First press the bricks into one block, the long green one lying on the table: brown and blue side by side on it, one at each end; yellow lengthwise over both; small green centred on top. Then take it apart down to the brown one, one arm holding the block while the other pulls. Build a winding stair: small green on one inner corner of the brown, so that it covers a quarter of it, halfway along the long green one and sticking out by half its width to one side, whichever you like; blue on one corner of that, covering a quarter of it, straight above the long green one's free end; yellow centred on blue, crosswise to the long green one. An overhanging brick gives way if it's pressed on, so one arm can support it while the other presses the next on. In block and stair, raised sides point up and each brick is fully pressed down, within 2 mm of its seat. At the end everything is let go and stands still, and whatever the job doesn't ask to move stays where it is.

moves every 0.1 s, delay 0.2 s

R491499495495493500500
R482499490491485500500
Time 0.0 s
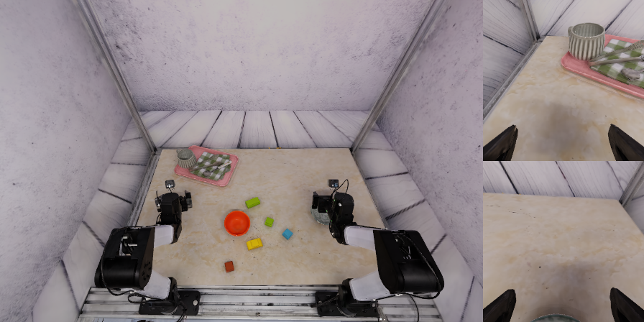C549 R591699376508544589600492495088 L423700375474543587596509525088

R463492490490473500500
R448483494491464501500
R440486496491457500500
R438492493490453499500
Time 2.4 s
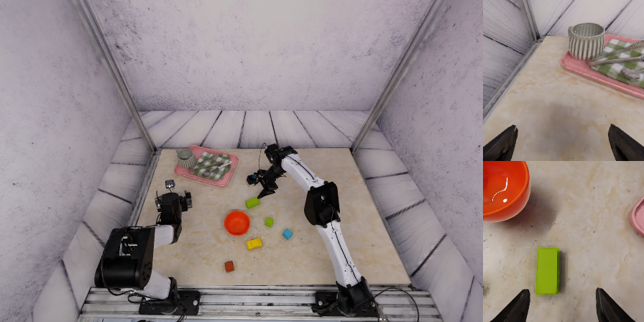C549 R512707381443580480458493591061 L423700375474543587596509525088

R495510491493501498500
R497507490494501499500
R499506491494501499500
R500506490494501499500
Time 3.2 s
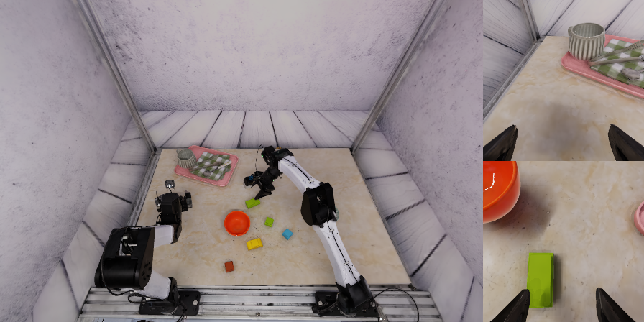C549 R510710381443580479459495591061 L423700375474543587596509525088

R500503493496500499500
R500503496
R500502497
hold
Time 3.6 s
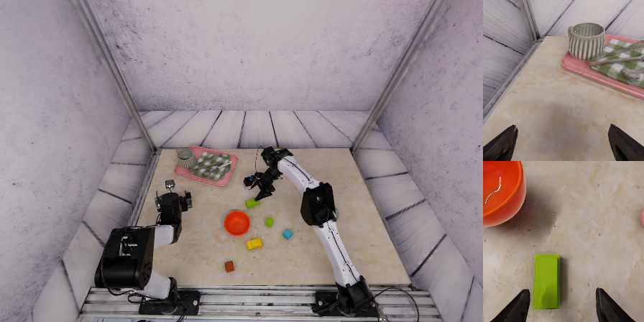C549 R510711379445580477459498591061 L423700375474543587596509525088

hold
R499498501
R499499501
R499499502
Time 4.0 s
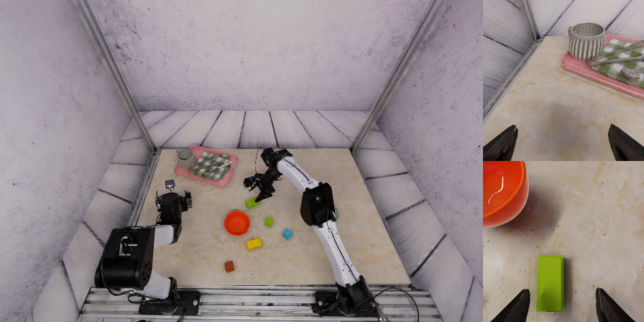C549 R510711379445580475459500591061 L423700375474543587596509525088

R499499502
R499499502
hold
hold
hold
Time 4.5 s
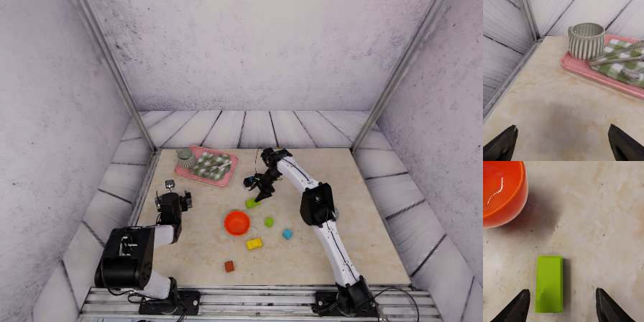C549 R510711379445580476459500591061 L423700375474543587596509525088

hold
hold
hold
hold
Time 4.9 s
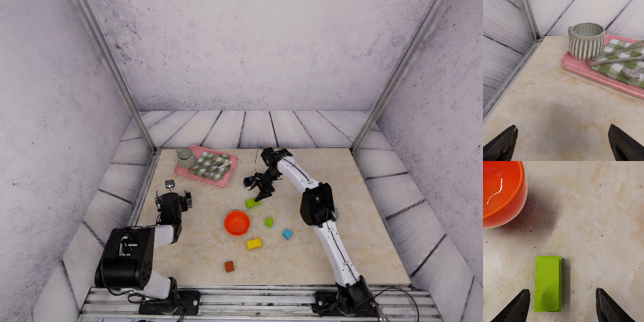C549 R510711379444580476459499591061 L423700375474543587596509525088

R506501498501500501500
R512502497503500502500
R511505494502500502500
R503496499506499503500
R497488508510499505500
R495490508509499505500
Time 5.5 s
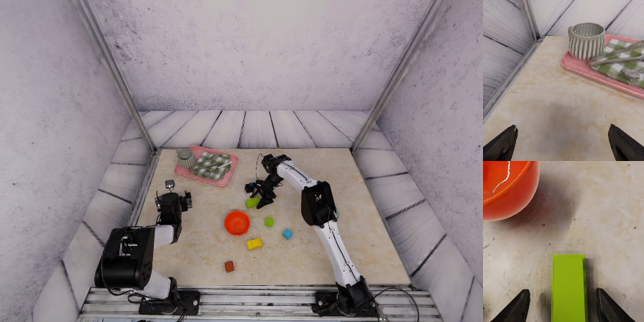C549 R512719374447579470459508591061 L423700375474543587596509525088

R494493505508499504500
R494496503506500503500
R496495502505500502500
R498497501504500501500
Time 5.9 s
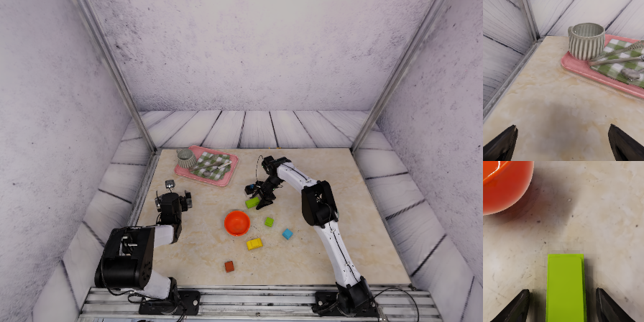C549 R511721375444578472459503591061 L423700375474543587596509525088

R499496501504500500500
R500496500504500499500
R501496500503499498500
R501496500503499498500
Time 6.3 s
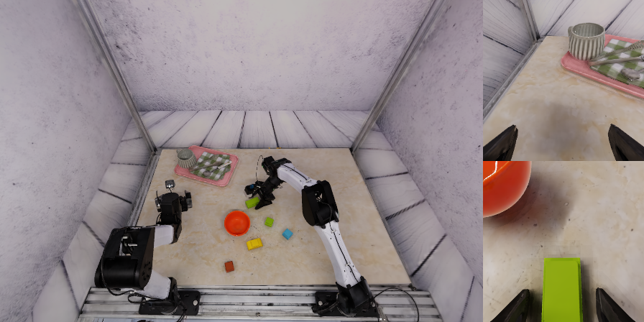C549 R511721375442577473459501591061 L423700375474543587596509525088

R501496500503499498500
R501496500503499498500
R501496500503500498460
R502496500503500498460
R502496500502500499460
